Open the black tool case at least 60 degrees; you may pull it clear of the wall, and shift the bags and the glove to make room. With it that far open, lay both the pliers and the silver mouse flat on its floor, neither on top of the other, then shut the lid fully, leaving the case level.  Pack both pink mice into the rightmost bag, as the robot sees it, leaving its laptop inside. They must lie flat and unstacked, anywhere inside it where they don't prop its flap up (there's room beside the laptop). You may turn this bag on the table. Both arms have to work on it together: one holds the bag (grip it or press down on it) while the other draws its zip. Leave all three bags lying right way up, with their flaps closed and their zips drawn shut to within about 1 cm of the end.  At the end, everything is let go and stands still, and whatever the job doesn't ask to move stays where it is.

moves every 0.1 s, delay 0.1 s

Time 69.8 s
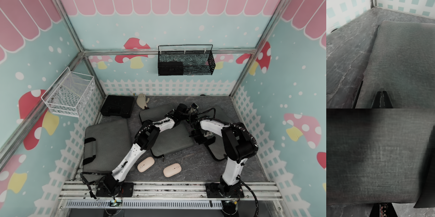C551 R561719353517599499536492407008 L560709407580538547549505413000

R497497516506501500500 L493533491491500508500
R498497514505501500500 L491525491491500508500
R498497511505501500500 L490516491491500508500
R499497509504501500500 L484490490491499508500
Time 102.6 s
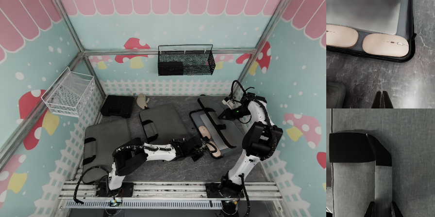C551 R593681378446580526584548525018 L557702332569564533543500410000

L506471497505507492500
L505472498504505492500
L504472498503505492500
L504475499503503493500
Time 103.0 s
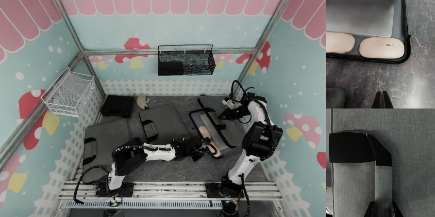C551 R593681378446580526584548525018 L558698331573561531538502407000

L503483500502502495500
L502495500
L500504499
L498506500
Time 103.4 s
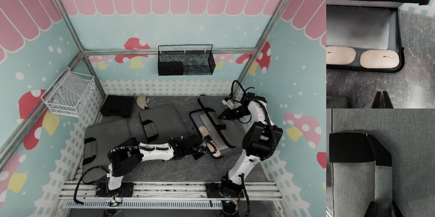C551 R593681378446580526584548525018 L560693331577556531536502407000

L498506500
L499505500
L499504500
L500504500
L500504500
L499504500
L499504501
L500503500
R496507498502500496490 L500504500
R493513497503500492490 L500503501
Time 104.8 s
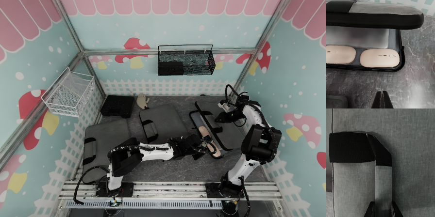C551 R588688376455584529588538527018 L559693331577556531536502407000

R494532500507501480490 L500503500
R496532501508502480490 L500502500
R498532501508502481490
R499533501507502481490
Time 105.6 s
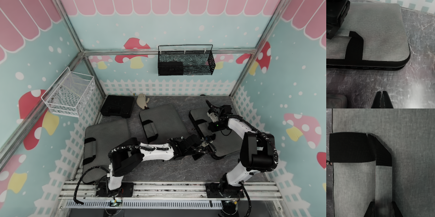C551 R582706374483591537595505531018 L559694331576557531536502407000

R506505503502502495490
R507504503502502495490
R507503503502502496490
R507503503502502496490
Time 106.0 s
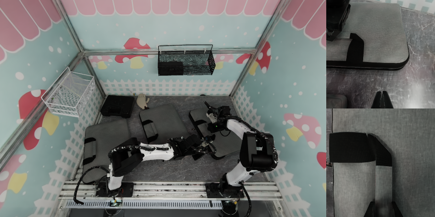C551 R582707374484591538595504531018 L559694331576557531536502407000

R506502503502502497490
R505501503501501497490
R504500503
R504499503
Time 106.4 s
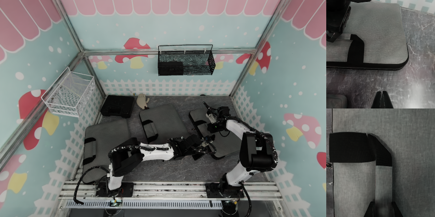C551 R582708374485591538595502531018 L559694331576557531536502407000

R504499503
R503499503
R503499503
R503499503
R503499503
R502499502
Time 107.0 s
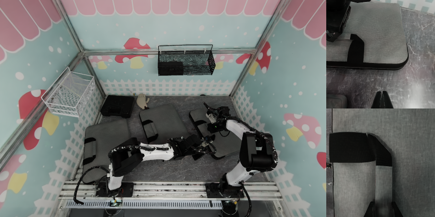C551 R582708374486591538595501531018 L559694331576557531536502407000

R502499502
R501499502
R501499502
hold
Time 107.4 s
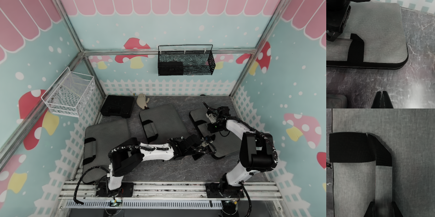C551 R582707374487591539595500531018 L559694331576557531536502407000

hold
hold
hold
hold
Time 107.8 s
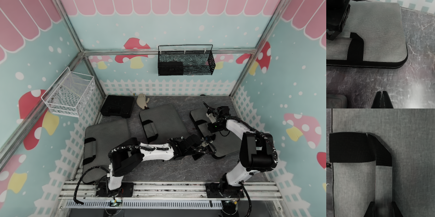C551 R583707374488591539595499531018 L559694331576557531536502407000

R498501500500500501524
R498500499500500501524
R498493499500500502520 L508504502
R496487496 L515509504
R495473494498499503500 L528518508
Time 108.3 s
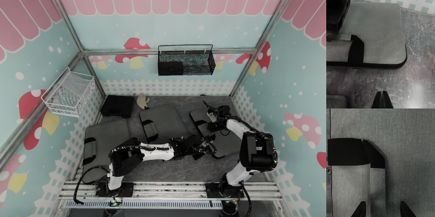C551 R584705377490590542596497529041 L561694332576557531536502407000

R494461491497499503500 L536526509500501500500
R493463488496498503500 L538526510
R493469484496498503500 L534521509
R492485481495498503500 L531514509
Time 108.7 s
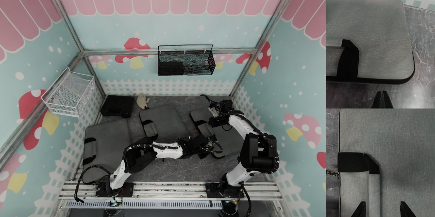C551 R585695379491589544596496529041 L571703336575558530536502407000

R492496480494499503500 L529510508
R488499483494506504500 L524510507
R484498486494514504500 L519513505
R478498489493528505500 L509513501
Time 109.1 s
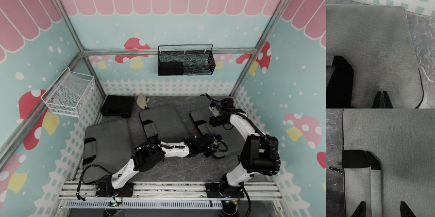C551 R585693377492591541597497525041 L581706340577555531536502407000

R472497490491539506500 L503511498
R472498491490548507496 L499508497
R476503491489553507500 L500506497
R479509487487556507495 L500506497
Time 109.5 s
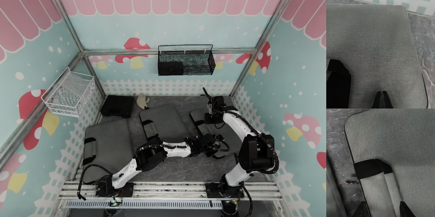C551 R574690379501592539599503490037 L582707340577556531536502407000

R480511484485557507500 L500506497
R481509483486558506500 L500506498
R481508482486558505500 L500505498
R481512479485558504500 L500503499
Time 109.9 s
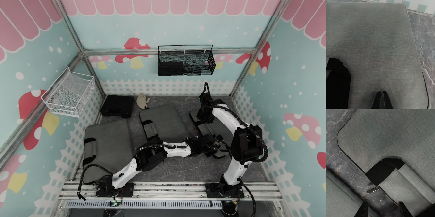C551 R567691381510595530585508448035 L582708340577557531536502407000

R480515478484557504500
R481530476484550502495
R482542475485543501495 L501498499
R488544474487530500500
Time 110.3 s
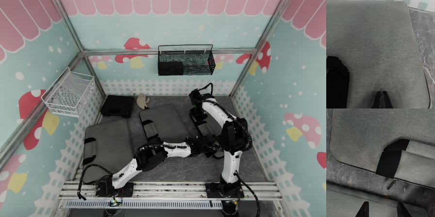C551 R558695383514598516550507413032 L582709340576557531536502407000

R492537476490519499500
R497523479493511499500
R498515481494506499500
R499511482493503499500
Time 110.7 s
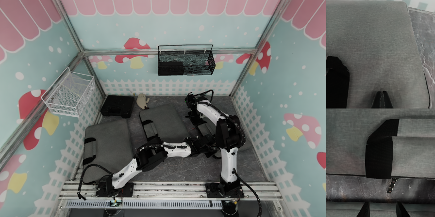C551 R555703381516598509532504405031 L582709340576557531536502407000

R499510481493502499500
R499510480492501498500
R499510480492501498500
R500509481493501499500
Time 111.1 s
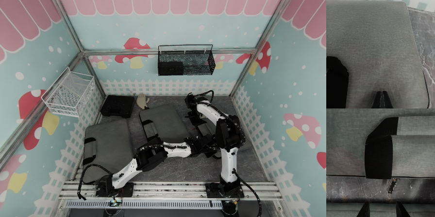C551 R555704381516598509531504405031 L582709340576557530536502407000

R501507484494501499500
R502504490495501499500
R501499496
hold
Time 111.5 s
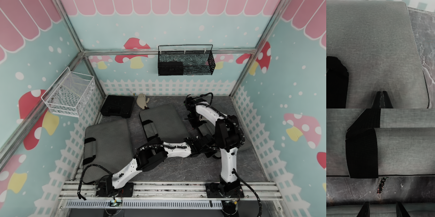C551 R555706376517598503530498405031 L582709340576557530536502407000

R499498502
R499498503
R499498504
R499498503
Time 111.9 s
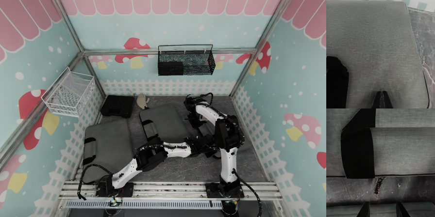C551 R555706376518598502530496405031 L582709340576557530536502407000

R499499502
hold
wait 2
R499503502501505500500 L500505500
R499507502501511500500 L500511500
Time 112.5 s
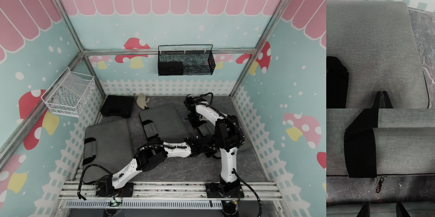C551 R555706376517598502529497404031 L582709340576557530536502407000

R499513504501520500500 L500519500
R498517504501526500500 L500528499
R498522504501523500500 L499533499
R499524502501518501500 L496536498
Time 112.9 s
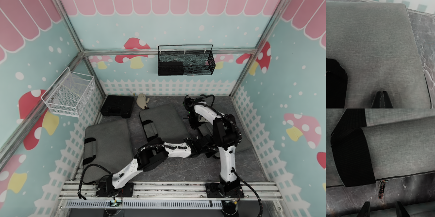C551 R555711377518598498510496401031 L584709340578554531536502407000

R499523502501511501500 L493536497498500504500
R500522501501507501500 L490536496497500506500
R501517499500504500500 L489536495497500507500
R502513498 L488536495497500508500
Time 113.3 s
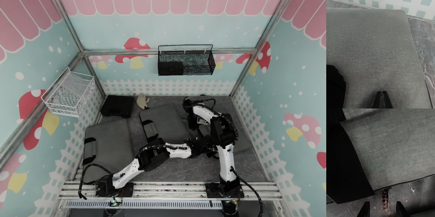C551 R554716378518598498502498400031 L585709341580551532536502407000

R502508499 L488536495497500508500
R502506498 L488536495497500508500
R503506497500501500488 L488535495496500508500
R503506497499501500488 L488535495496500509500
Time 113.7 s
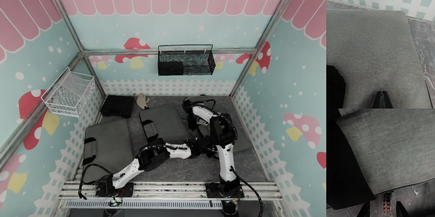C551 R554717378517598498501498400028 L585709341581549532536502407000

R502504497499501500483 L488534495496500510500
R501501499500500500489 L488533496496500510500
R500501499500500500495 L488531496496500510500
R501500499 L488531496496500510500
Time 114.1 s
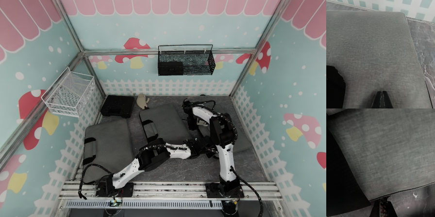C551 R554718378518598498501497400008 L585710341581548532536502407000

R502500493500493500500 L488531496496500510500
R504500487500487500500 L488531496496500510500
R507500478500478500500 L488531496496500510500
R511501470498472499500 L488531496496500510500
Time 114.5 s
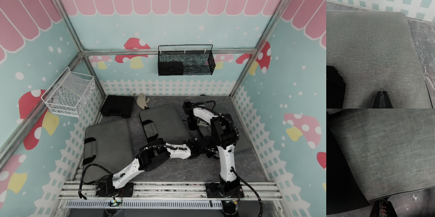C551 R554718377516599501506500400008 L585710341581548532536502407000

R513501466497475498500 L488531496496500510500
R513501464496481497500 L488531496496500510500
R513501466496488497500 L488531496496500510500
R513501466495493497500 L488531496496500510500
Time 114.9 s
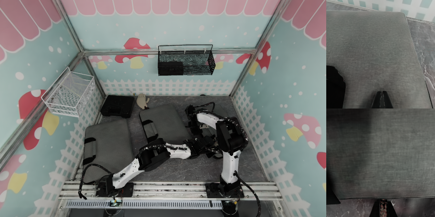C551 R557718370514599508527504404008 L585710341581548532536502407000

R511500472494496496500 L488531496496500510500
R509500478494497496500 L488531496496500510500
R508500482493498496500 L488531496496500510500
R508500482493498496500 L488531496496500510500
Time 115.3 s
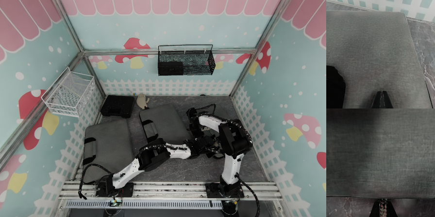C551 R558718366514599509529505405008 L585710341581548532536502407000

R507500482494498496500 L488531496496500510500
R507500482494498496500 L488531496496500510500
R507500483494498496500 L488531496496500510500
R506500485494499497500 L488531496496500510500
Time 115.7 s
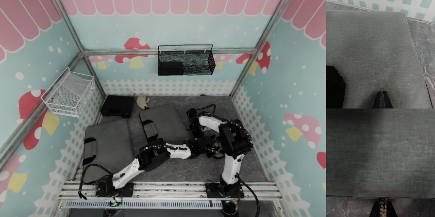C551 R558718365515599508531504405008 L585710341581548532536502407000

R506500487494500498500 L485521494496500510500
R505500490496500498500 L482511493496500510500
R503500493497500499500 L472487488496500510500
R502500496 L461462483496500511500
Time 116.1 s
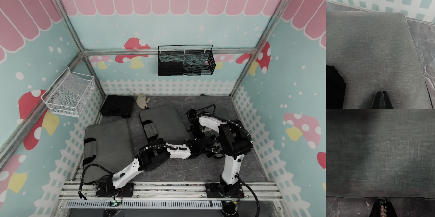C551 R559718362517598504531499405008 L584709340581549532536502407000

L444451476496500510500
L437439473498501504500
R499500502 L433430477502500496500
R499500503 L438414485505498488500
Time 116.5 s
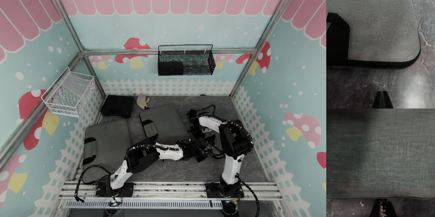C551 R559718361517598503531497405008 L558711330567570526535501406000

R499500503 L441412507508495483500
R499500503 L441418527509493481500
R499500502 L451431561510490481500
R498500503 L463440584511489481500
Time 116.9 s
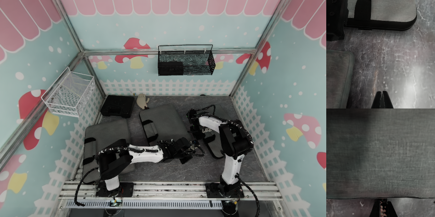C551 R559718361517598503531497405008 L537702330566569530541501409000

R499500502 L479443596512491481500
R499500502 L486445597514493481500
R499500502 L504445600515496481500
R499500502 L517441604517499481500
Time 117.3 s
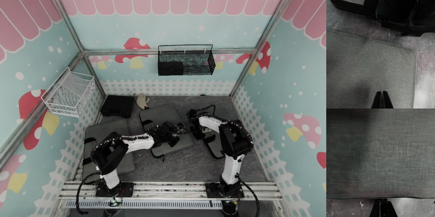C551 R559718361517598503531497405008 L522703358561568541556498418000

R499500502 L533438601518502482500
R499500502 L539438595519504483500
R499500502 L545441579517506485514
R499500502 L546445567515506487512
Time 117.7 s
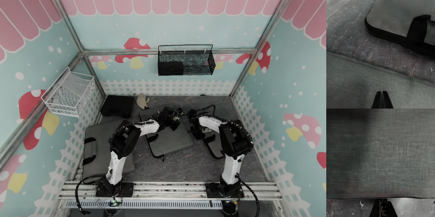C551 R559718361517598503531497405008 L528704388564561546560497420001

R499500502 L549449551514507489533
R499500502 L550450543513506490524
R499500502 L549452533512506491535
R499500502 L548451527511506492523
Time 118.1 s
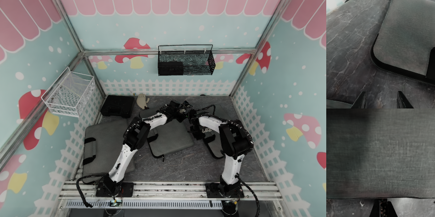C551 R559718361517598503532497405008 L543706405568558545557497418046

R499500502 L542450517511506492523
R499500502 L536449513510506492512
R499500502 L522448509510505492506
R499500502 L513446510511503492500
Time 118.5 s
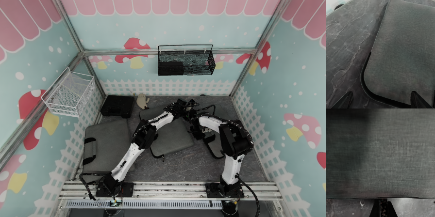C551 R559718361517598503532497405008 L553707408570558542554497416068

R499500502 L507446508511502492500
R499500502 L508442510512502491500
R499500502 L509441511513502490500
R499500502 L509440511513502490500
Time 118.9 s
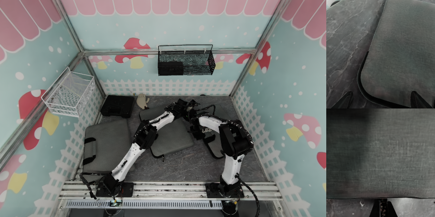C551 R559718361517598503532497405008 L553708407569559541554496416068

R499500502 L509443511512502490500
R499500502 L507448509511502491500
R499500502 L505457506509501493500
L502469503506501496500
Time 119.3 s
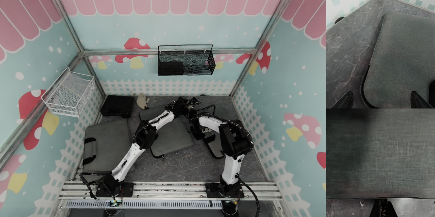C551 R559718361517598503532497405008 L556701409573553543552499415068

R499500502 L501479502503500497500
L500490501
R499500502
L499504499
